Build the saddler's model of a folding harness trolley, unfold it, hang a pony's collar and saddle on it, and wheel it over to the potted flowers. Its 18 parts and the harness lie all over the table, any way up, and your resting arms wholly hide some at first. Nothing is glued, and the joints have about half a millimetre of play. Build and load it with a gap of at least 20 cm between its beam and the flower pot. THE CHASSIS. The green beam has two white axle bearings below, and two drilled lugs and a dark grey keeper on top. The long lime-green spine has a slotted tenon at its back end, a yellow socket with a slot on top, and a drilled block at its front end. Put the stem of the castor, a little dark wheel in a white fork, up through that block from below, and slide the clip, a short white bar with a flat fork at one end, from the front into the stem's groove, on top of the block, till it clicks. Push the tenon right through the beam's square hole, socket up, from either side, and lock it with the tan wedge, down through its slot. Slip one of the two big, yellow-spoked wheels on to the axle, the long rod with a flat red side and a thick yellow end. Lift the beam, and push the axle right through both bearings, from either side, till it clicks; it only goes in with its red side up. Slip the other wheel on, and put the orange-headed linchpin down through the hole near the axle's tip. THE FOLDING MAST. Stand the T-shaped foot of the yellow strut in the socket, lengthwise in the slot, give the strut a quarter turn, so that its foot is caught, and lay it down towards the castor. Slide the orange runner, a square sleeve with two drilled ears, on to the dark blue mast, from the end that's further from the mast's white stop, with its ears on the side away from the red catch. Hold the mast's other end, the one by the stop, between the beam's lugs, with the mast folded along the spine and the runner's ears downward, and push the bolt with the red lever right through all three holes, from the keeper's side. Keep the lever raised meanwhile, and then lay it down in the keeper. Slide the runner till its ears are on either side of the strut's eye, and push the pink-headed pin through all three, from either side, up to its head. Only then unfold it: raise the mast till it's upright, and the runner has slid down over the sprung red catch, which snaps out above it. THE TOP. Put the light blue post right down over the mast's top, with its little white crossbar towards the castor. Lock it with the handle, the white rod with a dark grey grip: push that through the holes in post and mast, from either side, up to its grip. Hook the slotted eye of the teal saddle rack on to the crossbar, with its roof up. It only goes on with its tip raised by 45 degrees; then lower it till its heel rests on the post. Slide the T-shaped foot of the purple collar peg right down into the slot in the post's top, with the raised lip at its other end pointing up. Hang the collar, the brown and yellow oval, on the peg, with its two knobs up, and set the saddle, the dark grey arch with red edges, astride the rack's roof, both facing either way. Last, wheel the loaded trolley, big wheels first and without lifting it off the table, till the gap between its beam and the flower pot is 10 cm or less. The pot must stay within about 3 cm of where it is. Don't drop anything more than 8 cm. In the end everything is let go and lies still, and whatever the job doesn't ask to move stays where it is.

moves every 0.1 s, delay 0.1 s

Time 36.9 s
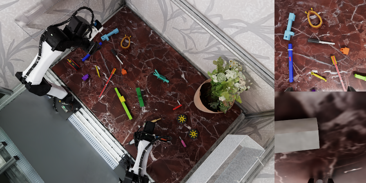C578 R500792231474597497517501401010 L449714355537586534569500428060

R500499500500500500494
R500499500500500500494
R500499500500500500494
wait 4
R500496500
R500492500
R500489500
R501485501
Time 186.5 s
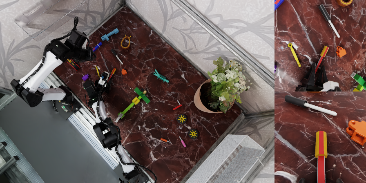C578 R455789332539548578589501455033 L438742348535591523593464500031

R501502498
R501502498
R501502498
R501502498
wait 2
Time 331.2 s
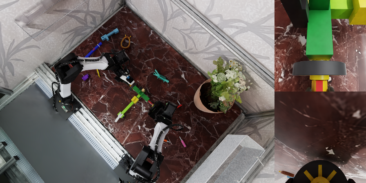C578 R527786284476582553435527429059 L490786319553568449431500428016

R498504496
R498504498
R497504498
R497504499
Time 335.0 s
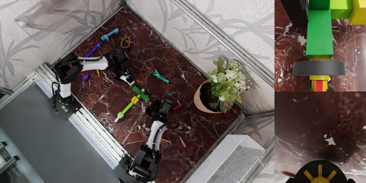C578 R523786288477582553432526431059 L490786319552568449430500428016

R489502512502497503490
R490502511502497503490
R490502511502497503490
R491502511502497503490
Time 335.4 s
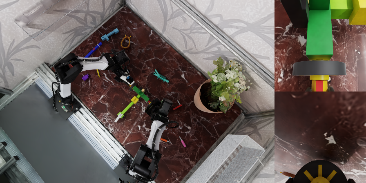C578 R523786288478582553432526431059 L490786319552568449430500428016

R491502511502497503490
R491502510502497503490
R491501509502497503490
R492500507502497503490
R498499502
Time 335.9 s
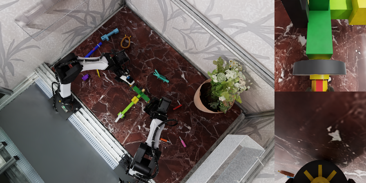C578 R521787290476581553434526430059 L490786319553568449431500428016

hold
hold
hold
R500500500
R499501500500501500490
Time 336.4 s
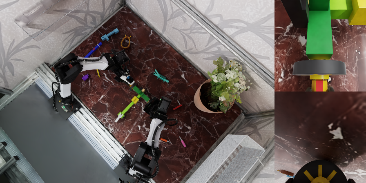C578 R520787291475581553433525430059 L490786319553568449431500428016

R499501500500501500514
R499501500500500500510
R499501500500500500509
R506501499499502497500
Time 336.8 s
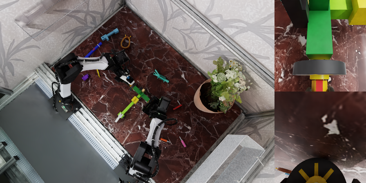C578 R518787291471579553434523429070 L490786319553568449431500428016

R510500498498503495500
R510500498498503495500
R510501498498503495500
R509500498499503496500
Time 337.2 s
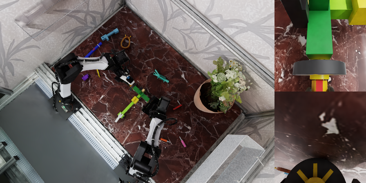C578 R518787291471580553434523429070 L490786319553568449431500428016

R509495496500502497500
R509490494
R507486492
R508482491
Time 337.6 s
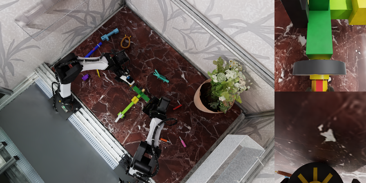C578 R519788290473581552433523429070 L490786319553568449431500428016

R507479491
R506479491
R504484494
R503488497
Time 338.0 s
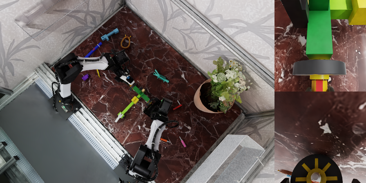C578 R521784288474582552433523430070 L490786319553568449431500428016

R502490499
R502491500
R503490500
R503490500
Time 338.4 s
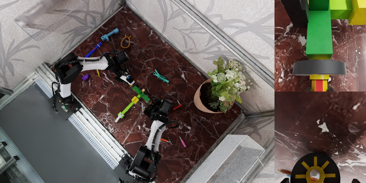C578 R521784287474582551433523430070 L490786319553568449431500428016

R502491501
R500493502
R499496502
R499498502
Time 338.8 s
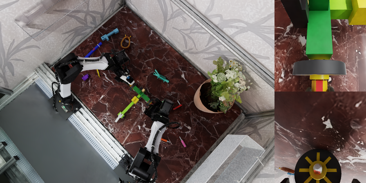C578 R522782287475581552433524430070 L490786319553568449431500428016

R500499501
hold
hold
hold
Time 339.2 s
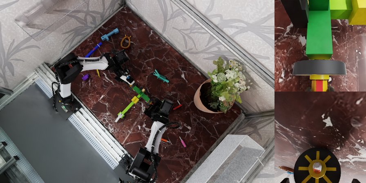C578 R521781287474581553434524429070 L490786319553568449431500428016

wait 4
R503497496496502498500
R506494491493502496500
R513493479487504493500
R517494467482505490500
R520499456477505487500
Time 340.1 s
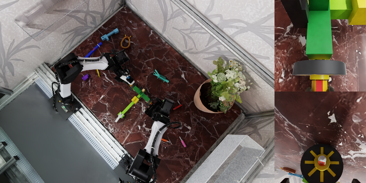C578 R524778286478584550433524430070 L490786319553568449431500428016

R520504449474505486500
R519508445473504485467
R519510444472504484467
R518509445473502483482
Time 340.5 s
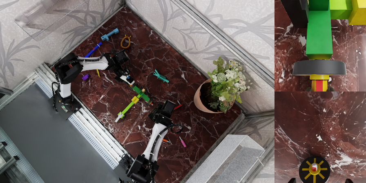C578 R529776275491593534433520428046 L490786319553568449431500428016

R517509446473501482500
R515508447474501481500
R514510447474500481500
R511512446473500481500
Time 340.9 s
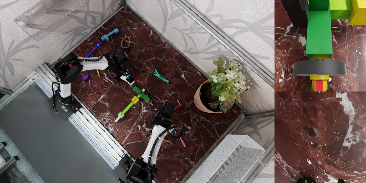C578 R535776263507598517434517427037 L490786319553568449431500428016

R509513447473498481500
R507512450474497480500
R508511451474497479500
R507509454475496478500
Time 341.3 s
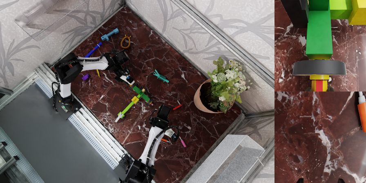C578 R537779252523597498438513423037 L490786319553568449431500428016

R508508456476496477500
R507507459477496476500
R507505463478495475500
R506504467480495475500
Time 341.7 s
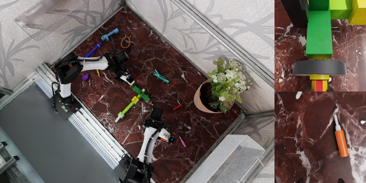C578 R537782242540590482445508417037 L490786319553568449431500428016

R506503471482494475500
R506502476485496480500
R506502480485496480500
R505503482485495481500
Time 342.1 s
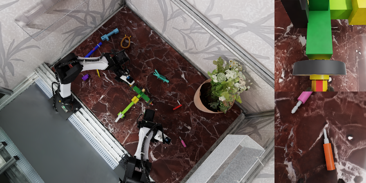C578 R537783237556579475451508413037 L490786319553568449431500428016

R502505481484494482500
R501505481484493480500
R501503484484492478500
R502503487484492479500
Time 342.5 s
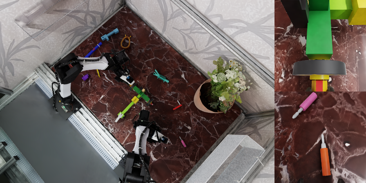C578 R537784235566570473456506410037 L490786319553568449431500428016

R504501488486493480500
R505498489489495485500
R505496489491496488500
R504496489492497491500
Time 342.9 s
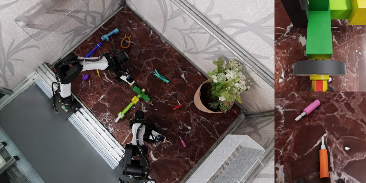C578 R536786235577558471462505408037 L490786319553568449431500428016

R503497489492497493500
R502498488491497493500
R502499488491497494500
R502499490492498495500
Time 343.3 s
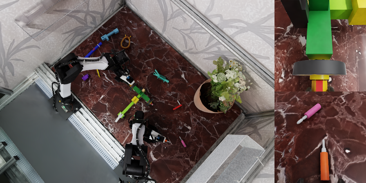C578 R537786234579555472463505407037 L490786319553568449431500428016

R502498492494499497500
R501497496497499498500
R500498497
R499499498
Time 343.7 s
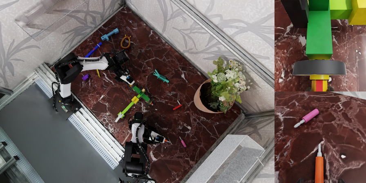C578 R537785232581550470465501406037 L490786319553568449431500428016

hold
hold
hold
hold
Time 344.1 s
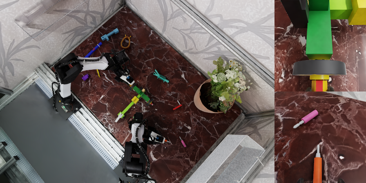C578 R537785232582549470465500406037 L490786319553568449431500428016

R502502500
R505503499
R507504499
R508504501
R509503503
R509503503
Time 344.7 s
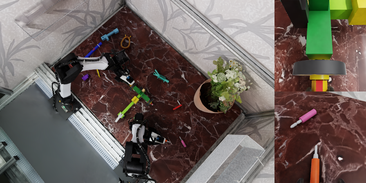C578 R538786231581550469465499406037 L490786319553568449431500428016

R509503503
R510503503
R510503503
R510503504
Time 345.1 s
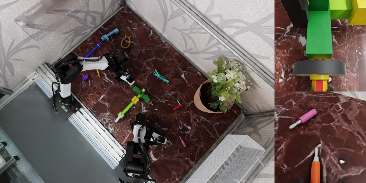C578 R540787231581550469465499406037 L490786319553568449431500428016

R510503503
R510503503
R510503502
R510503502
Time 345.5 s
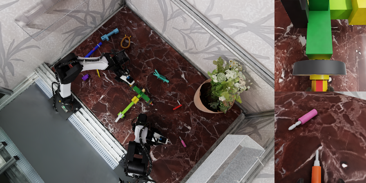C578 R542789230581550469465499406037 L490786319553568449431500428016

R510503502
R510503503503500499500
R511502503503500499500
R511502503503500499500
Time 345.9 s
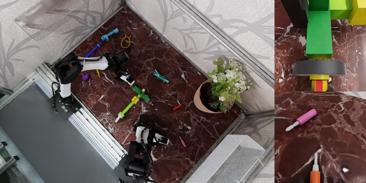C578 R543790229581550469465498406037 L490786319553568449431500428016

R510502503503500499500
R510501504503500498500
R508500505503500498500
R506500504503500499500
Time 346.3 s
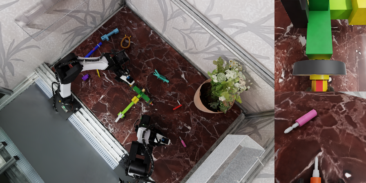C578 R545791229581550469465498406037 L490786319553568449431500428016

R505500503
R505500503
R504500503
R504500503503501499500
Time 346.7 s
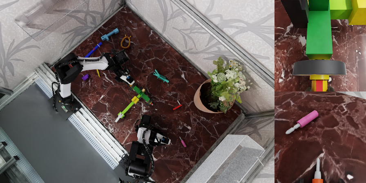C578 R546791229581550470466499406037 L490786319553568449431500428016

R503500503
R502500502
R501499501
hold
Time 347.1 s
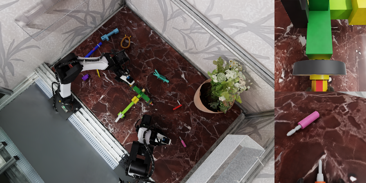C578 R546791230581550470465501406037 L490786319553568449431500428016

R500499500500500500463
R500499500500500500463
R500499500500500500485
R500499500500500500490
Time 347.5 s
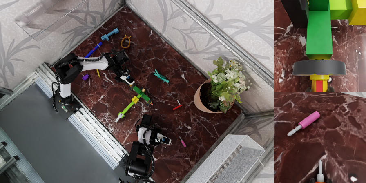C578 R546791230581550470465501406011 L490786319553568449431500428016

R500499500500500500490
R500499500500500500490
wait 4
R500496500
R500493501
R500489501
R500487501
R500487502501500500490
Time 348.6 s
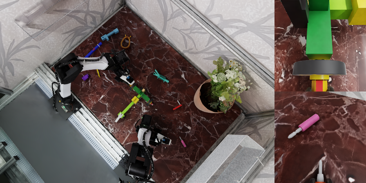C578 R546789230581550470465501406011 L490786319553568449431500428016

R500487502
R500489503502502504490
R499490505503503507490
R496489511507505513490
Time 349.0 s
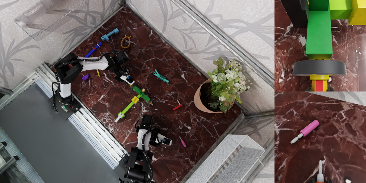C578 R547785230581551471464503407011 L490786319553568449431500428016

R492489515509505518490
R489489521510506522490
R485491523511506524490
R482494526511506526490
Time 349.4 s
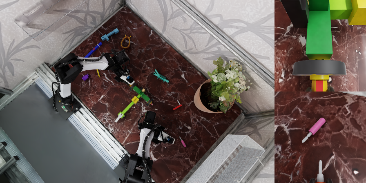C578 R547780234574562472459508409011 L490786319553568449431500428016

R479495526511506527490
R478495529511507527490
R477496531512507527490
R476499532511507527490
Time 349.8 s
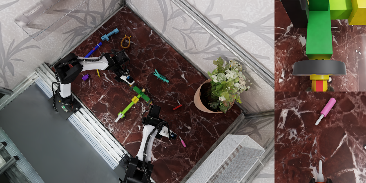C578 R543775245555581480452511413011 L490786319553568449431500428016

R475502532511507527490
R475502533511506527490
R475501535512506527490
R475500537512506527490
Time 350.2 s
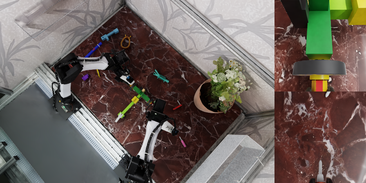C578 R539772255535593489445511417011 L490786319553568449431500428016

R475500539513506528490
R474501539514506528490
R474501539514505528490
R474501540514505528490
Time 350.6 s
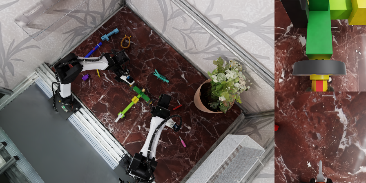C578 R535770266513599501439509421011 L490786319553568449431500428016

R475500542515504527490
R476501540516504527490
R477502539516504527490
R483502532513503521490
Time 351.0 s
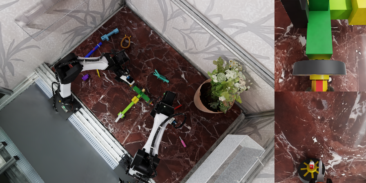C578 R530769275491599514434505425011 L490786319553568449431500428016

R486503533514502520490
R486503532514502520490
R489502528512502516490
R491505524512501515490
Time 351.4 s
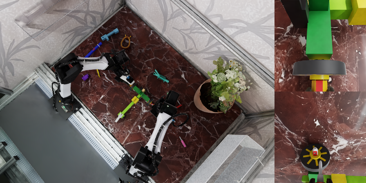C578 R527769281477594524432502427011 L490786319553568449431500428016

R491506521511501515490
R493511517509501513490
R493515512506500511490
R492515511504500508490
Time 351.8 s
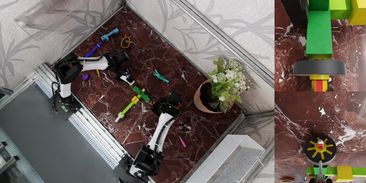C578 R526770284469589532430502428011 L490786319553568449431500428016

R493515510503500507490
R494515510503500506490
R495516509503500506490
R495516508502500505490
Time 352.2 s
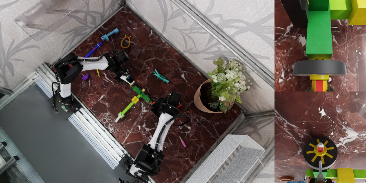C578 R526772285467588534431502428011 L490786319553568449431500428016

R495512508502500505490
R495509508502500505490
R495508508502500505490
R495508507501500505490
